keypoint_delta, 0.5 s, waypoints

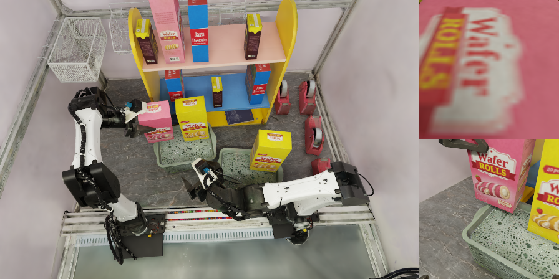R -63 745 274, -65 28 70, 74 2 67, 87. L -222 709 452, 85 47 24, 19 15 -97, 61. Camera 992, -1 88 47, 100 2 0

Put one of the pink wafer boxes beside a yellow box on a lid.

R484503496509498522531498510 L505508518506479494514497474
